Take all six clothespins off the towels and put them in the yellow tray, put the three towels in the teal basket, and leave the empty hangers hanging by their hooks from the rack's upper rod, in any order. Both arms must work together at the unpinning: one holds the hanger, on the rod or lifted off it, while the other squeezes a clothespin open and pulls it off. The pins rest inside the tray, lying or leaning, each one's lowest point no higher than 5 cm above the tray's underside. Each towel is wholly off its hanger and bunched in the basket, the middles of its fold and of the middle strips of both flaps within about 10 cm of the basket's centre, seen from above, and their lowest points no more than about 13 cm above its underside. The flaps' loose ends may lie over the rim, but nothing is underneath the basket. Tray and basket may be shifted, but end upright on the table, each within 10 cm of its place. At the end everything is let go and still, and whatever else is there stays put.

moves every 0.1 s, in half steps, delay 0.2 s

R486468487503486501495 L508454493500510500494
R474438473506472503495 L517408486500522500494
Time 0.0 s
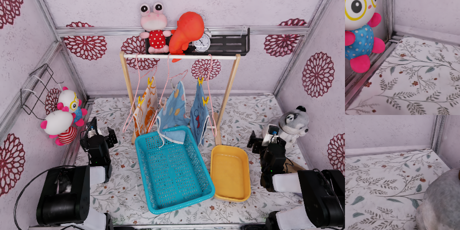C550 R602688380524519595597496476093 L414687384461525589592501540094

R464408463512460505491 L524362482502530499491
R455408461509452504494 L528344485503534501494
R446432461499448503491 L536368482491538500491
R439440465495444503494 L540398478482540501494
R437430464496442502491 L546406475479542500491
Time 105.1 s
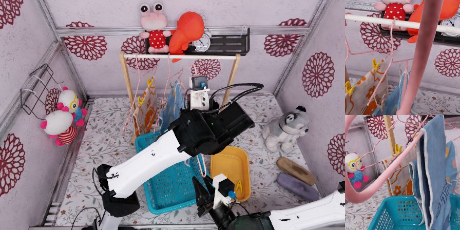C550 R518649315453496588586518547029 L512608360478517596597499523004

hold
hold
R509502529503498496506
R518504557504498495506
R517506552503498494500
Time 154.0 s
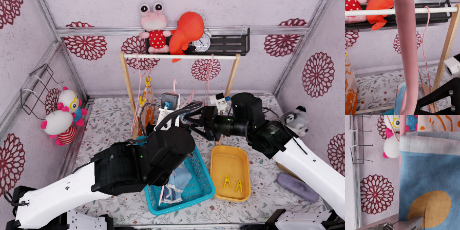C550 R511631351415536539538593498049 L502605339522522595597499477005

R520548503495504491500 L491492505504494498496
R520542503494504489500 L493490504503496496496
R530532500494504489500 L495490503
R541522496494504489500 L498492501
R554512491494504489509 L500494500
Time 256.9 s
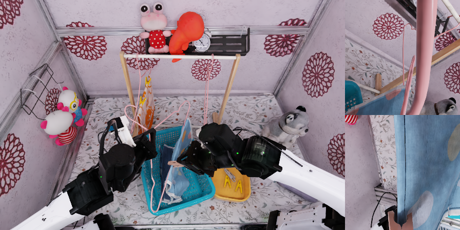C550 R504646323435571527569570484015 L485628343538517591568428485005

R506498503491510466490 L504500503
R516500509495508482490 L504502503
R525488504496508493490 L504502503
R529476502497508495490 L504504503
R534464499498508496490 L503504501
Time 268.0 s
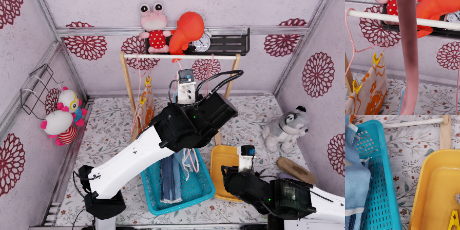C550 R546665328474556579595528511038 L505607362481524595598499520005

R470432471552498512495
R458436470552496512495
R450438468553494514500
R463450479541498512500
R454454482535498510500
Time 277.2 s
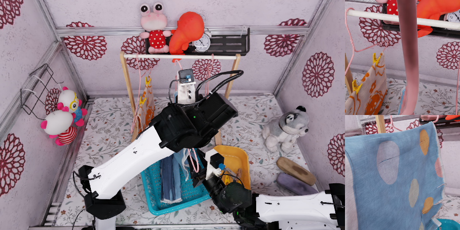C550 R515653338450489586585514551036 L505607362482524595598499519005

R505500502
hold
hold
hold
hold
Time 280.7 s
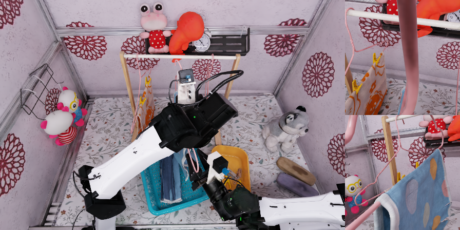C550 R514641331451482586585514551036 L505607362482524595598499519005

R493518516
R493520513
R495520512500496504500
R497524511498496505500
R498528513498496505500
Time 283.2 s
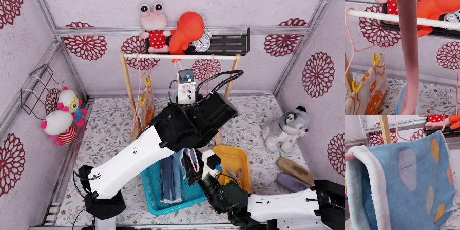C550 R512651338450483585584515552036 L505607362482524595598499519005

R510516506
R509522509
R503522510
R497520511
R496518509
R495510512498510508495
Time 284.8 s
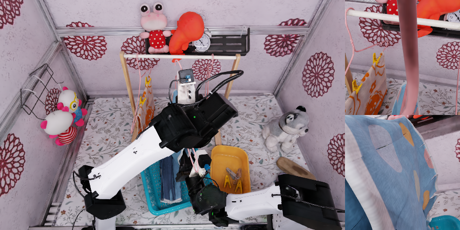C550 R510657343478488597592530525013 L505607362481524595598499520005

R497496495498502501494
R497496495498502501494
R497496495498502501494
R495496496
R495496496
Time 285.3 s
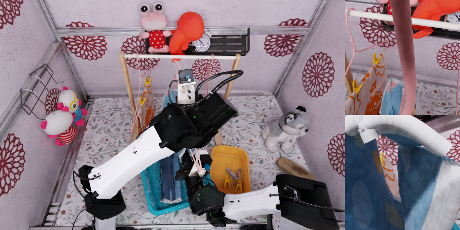C550 R511656343483489598592532520007 L505607362481524595598498520005

R497498499
hold
hold
hold
hold
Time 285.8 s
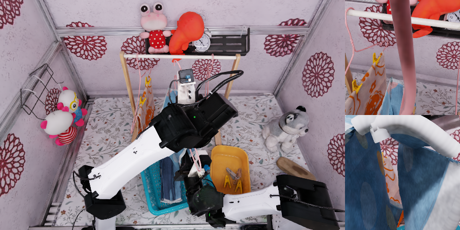C550 R510656342483489598593532519007 L505608362482524595598499519005

hold
hold
hold
hold
R504500491496500493494 L487482489505500502496
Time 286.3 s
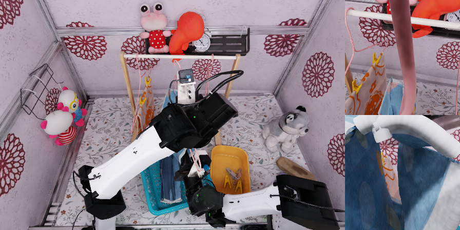C550 R510656342483489598593532519007 L505608362482524595598499519005

R509502479490498485494 L475466480511500503496
R515502469486498478494 L463450470515500503496
R519502464484498475494 L449428462521498500496
R515512464481498469494 L441414459526496497496
R514528467479498461494 L439414460527496499496
R521536468479500457494 L436420462528494501496
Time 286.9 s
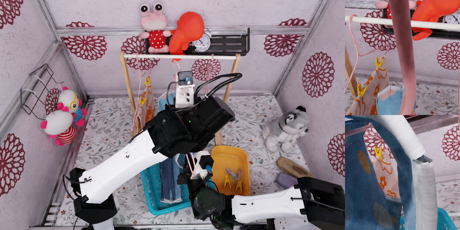C550 R512654338481496598594528519007 L503604359483521596599502516005

R528542468479502454494 L437422464527494499496
R534556470480502452494 L431420465528492496496
R536552471481502453494 L429424466525492495496
R538564477482500455494 L425430468525492495496
R535578481481496453494 L423430467526492493496
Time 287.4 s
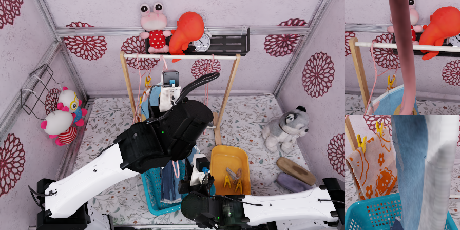C550 R512654331479512597597516519007 L493595352485509598599505515005

R525594488485492460494 L424438469522494495496
R517600493486490467494 L424438471521496493496
R511606499486488471494 L425440473521498493496
R504602500488488475494 L430448472520500496496
R497604499486484475494 L449452478518500490496
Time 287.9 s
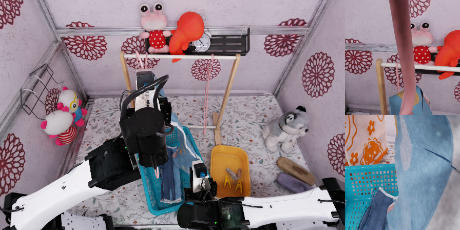C550 R516665328480523595598500521007 L480587347482496598598506518005

R496586502489486481494 L467464486511502491496
R496562505493490488494 L491480496507502496496
R495540503496492493494 L504494503
R496538502496494493494 L504496503
R499540503494494494494 L506500503
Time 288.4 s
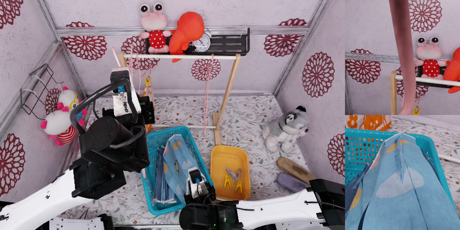C550 R516680327476532591595490529006 L472581344481490598598501519005

R501542502493494492494 L506500503
R501544502495494491494 L506500503
R504536503497494490494 L505500502
R505534504498496492494
R506530506498496492494
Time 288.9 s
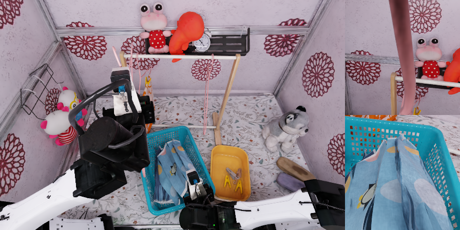C550 R515685327473536590594489532006 L472580344481489598598501519005

R506526506499498494494
R510524506500498491494
R512524505500500491494
R512524505500500491494
R512522505500500491494
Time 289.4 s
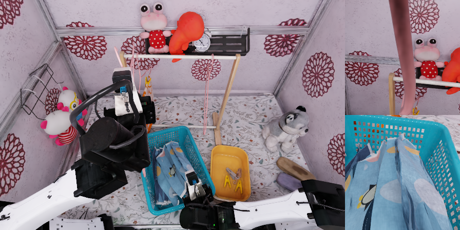C550 R514687327471536589593490534006 L473580344482489598598502518005

R512522505500500491494
R514522504499500489494
R513520502499500489494
R512518500499500489494
R512518500499500489494
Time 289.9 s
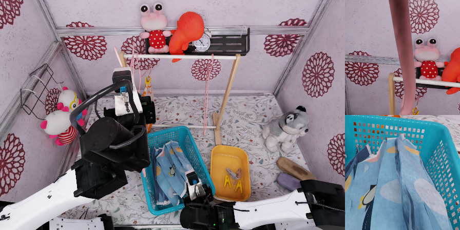C550 R514687327471536589594491534006 L473580344482489598598502518005

R510516501499500489494
R509514500498498492494
R505512497496498493494
R503512496495496496494
R494508494495496498494
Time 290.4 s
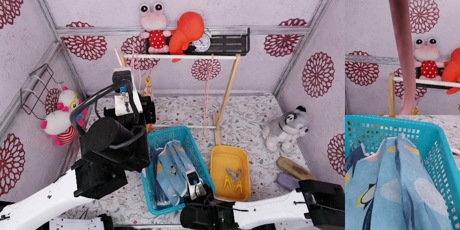C550 R516688328474534590594488532006 L473580344482489598598502518005

R490506494495496503494
R484494493498496508494
R485470502506502515494
R487464505508504518494
R489464506509504516494
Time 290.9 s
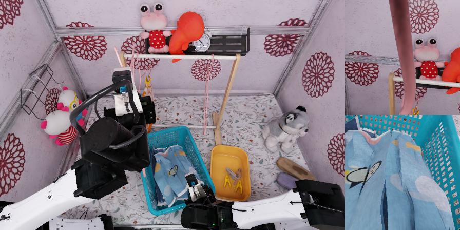C550 R518694327475543587591481536007 L473580344482489598598502518005

R491466505508504514494
R496470505509506511494
R498476505507506508494
R499482503505504504494
R498490501
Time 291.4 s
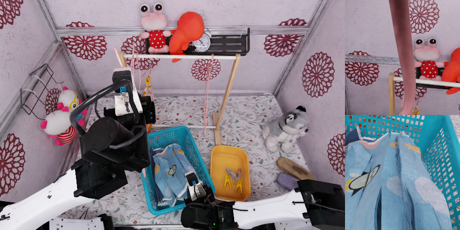C550 R516692328473540588592485535007 L473580344482489598598502518005

R500494500
hold
hold
hold
hold
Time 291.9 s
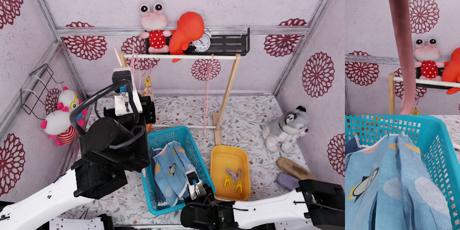C550 R516689328474538589593486534006 L473580344482489598598502518005

hold
hold
hold
hold
hold
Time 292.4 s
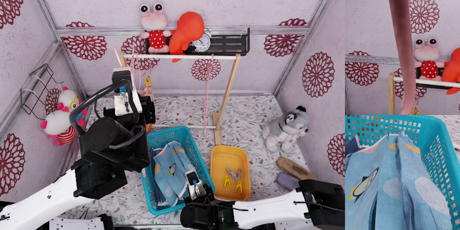C550 R516689328473538589593487534006 L473580344482489598598502518005

hold
hold
hold
R500502500500500500534 L521518509495504498496
R500502500500500500534 L542538518490508499496
R500502500500500500524 L563554527487510501496
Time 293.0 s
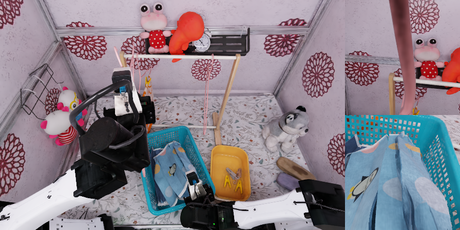C550 R516690328474538589593486534011 L473581344482489598598501518005

L559550524489510504496
R503488489 L563556527487512505496
R506474478 L563554527487514501496
R510462469 L567558529486514499496
R513468479 L555548525488510500496
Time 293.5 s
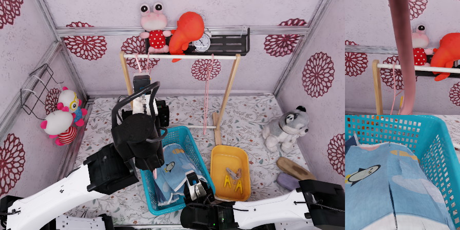C550 R516689327473538588593486534039 L482589348487495599599503514005

R523472480503504496500 L555552525487510501496
R528474480502504492500 L556550526486510499496
R529466475503504494500 L562554530485512497496
R525470484503504494500 L552546524487510498496
R540466494506502494500 L553550526486510499496
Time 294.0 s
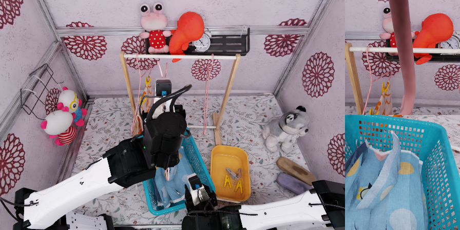C550 R516681321470538588593489536039 L494599352494503600600504506005

R552462503507498496500 L553548530487508498496
R559450504509494500500 L561554535485510497496
R549466505509496495500 L549546527487508498496
R552474512512492489505 L545542537487508498496
R555478520513490486505 L544536547489506497496
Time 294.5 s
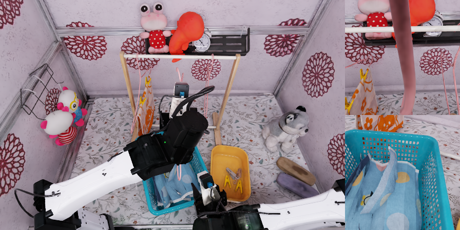C550 R522670319466535587593497538039 L505609357501512599600505499005

R566468525515486490500 L547538561486504496496
R546472520511488494500 L541534548489504497496
R537474521511486494500 L535530556490504499496
R534478520510484492500 L525524566490502499496
R542474522510480492500 L523518583492500498496
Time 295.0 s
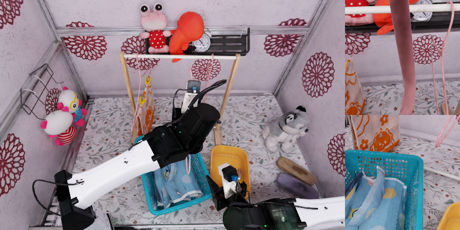C550 R533659322460527587591499542044 L513617366504520598600505495005

R528478514508482493500 L520518565493502499496
R525472516509478495500 L520522562491502500496
R521476521511474494500 L521516566493502499496
R532466528511472496500 L516510583493500499496
R509478513510472497500 L509514561495500503496
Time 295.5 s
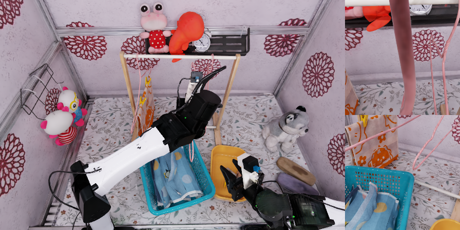C550 R544651327454521587588500547044 L516621379505525597600503494005

R497472511511466496506 L510518556493502504496
R492468514511458499506 L512518555492502507496
R513448527515460506500 L515512569493502504496
R492448507514458508500 L506516556494500506496
R468440500519442510500 L506524552492500507496
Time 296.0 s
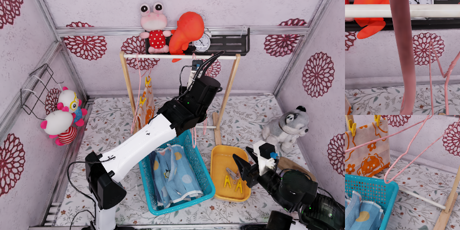C550 R556646336454517587588499547049 L519622391505527596600501495005

R461440508520436512500 L508522552492502507496
R489434534524444514500 L510514563494502506496
R486428537525440516500 L505526563494498506496
R478426526528436514500 L503536555495498507496
R479424516530440513500 L505540543495496507496
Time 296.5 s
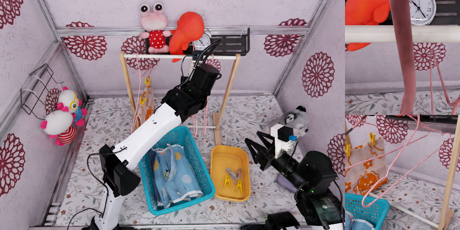C550 R564638346445508583583504555049 L520622402505529595600500495005

R482428505530450509500 L505534534495498507496
R482442492525462504500 L504534528500494504496
R484458484521474500500 L500536521503492505496
R486472483515482498500 L498540517505488504496
R491482489511488499500 L495520512507490501496
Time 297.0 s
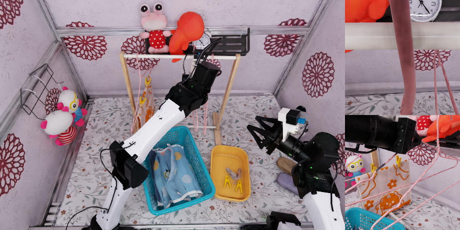C550 R562629352427495568568505573049 L521628409503532595600502496005

R496490493506492499500 L493494508511490496496
R497494495504494500500 L492486507513490495496
L492492502511490496496
L491498500511488499496
R502504504 L491502500509488500496
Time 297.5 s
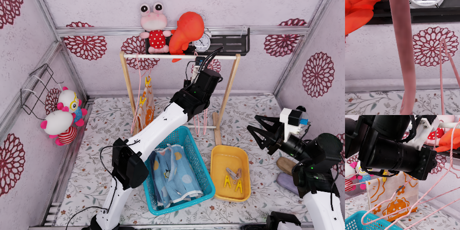C550 R561626350423492563563501578049 L522635411499531595600504499005

R502504504 L491502500507490501496
R501504502 L490500499504492500496
L489500497
L489500497
L489500497
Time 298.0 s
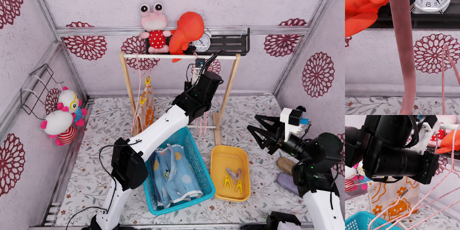C550 R561626350422492562562500578049 L522636412496527596600502503005

L488500495
L491500496
L494500497
hold
hold
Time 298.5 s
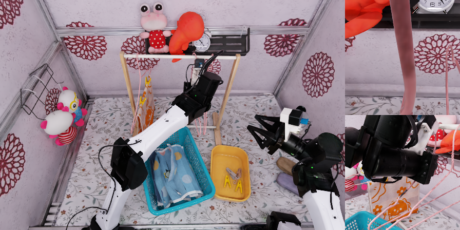C550 R561626350422492562562500578049 L521636412494526596600503505005

hold
R501504502
hold
hold
L500500500500502500531
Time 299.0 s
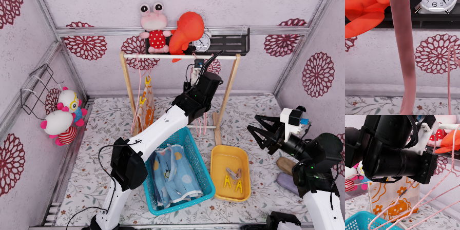C550 R561626350422492562562500578049 L520636412494526596600504506005

L500500500500502500531
L500498500500502500522
L504492498
L502490499
L502490499
L502482471
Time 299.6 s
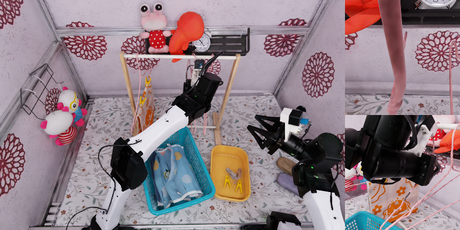C550 R561626350422492562563501578049 L520637411493527596600505506035

L507476443
L506476440
L502470430
L492478427
L484492438498492501500
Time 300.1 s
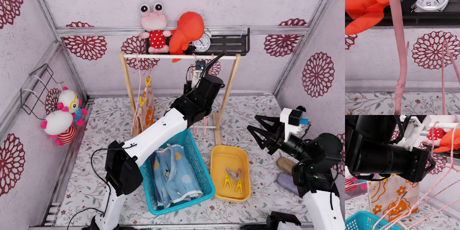C550 R561627350422492562563501578049 L521632404497527596600503503035

L455496456501492502500
L433502473501494502500
L417506482
L412494498507496496506
L416492510508498493506
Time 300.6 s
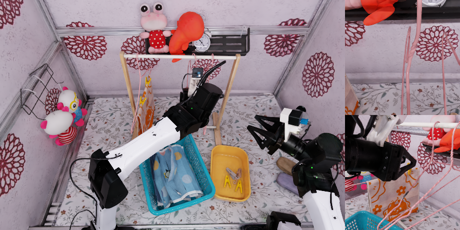C550 R561627350422492562563501578049 L515630391496528596600505503035

L419498515507502496500
L448498517505504497500
L450500516505506497500
L447502516505506497500
L434508516504506500500
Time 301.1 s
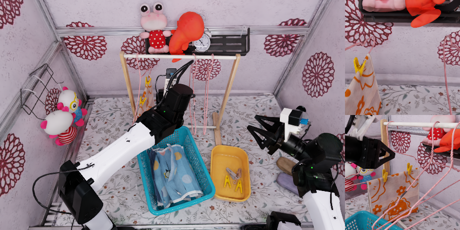C550 R561627350422492562563501578049 L496629391494525597600502506040

L447500516506504499500
L459496513506506499505
L471498514506506499505
L469504515503506501500
L472504515
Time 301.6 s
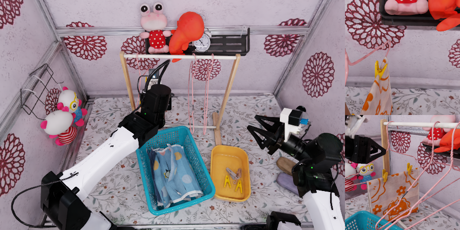C550 R561627350422492562563501578049 L483629391495524597600501505044

L480504513
L485504510
L488506511
L486504512504504498500
L486504512
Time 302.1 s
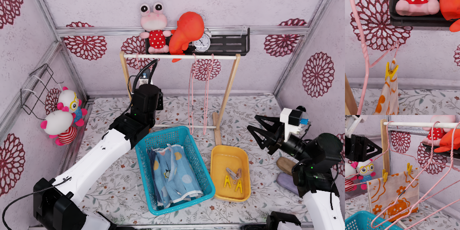C550 R561627350422492562563501578049 L477629392496524597600501504045

L486502512
L492500511
L497500511
L501502511
L501504511
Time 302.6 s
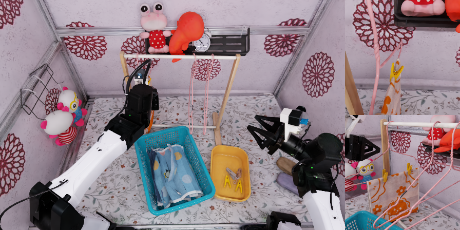C550 R561627350422492562563501578049 L474629392497523597600500503045

L501504511
L501506511
L502506508
L502508508
L501510506
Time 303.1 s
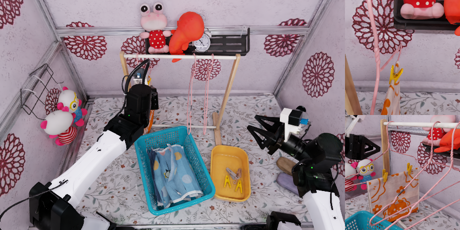C550 R561627350422492562563501578049 L474629393498521598600500502045

L503512505
L502512504
L501508502
hold
hold
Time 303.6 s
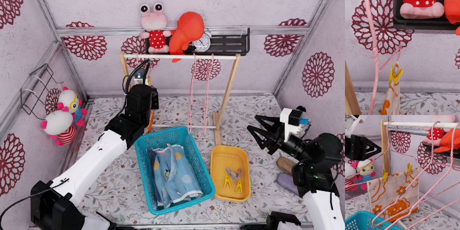C550 R561627350422492562563501578049 L474629393498522598600500502045

hold
hold
hold
hold
hold
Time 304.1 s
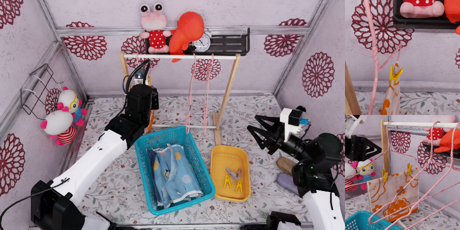C550 R561627350422492562563501578049 L474630393498522598600500502045

hold
hold
hold
hold
hold
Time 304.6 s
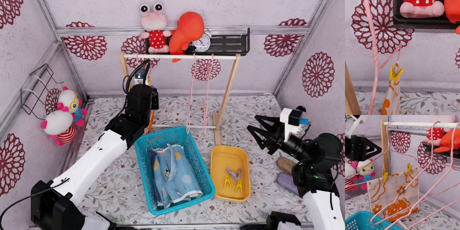C550 R561627350422492562563501578049 L474630393498522598600500502045

hold
hold
hold
hold
hold
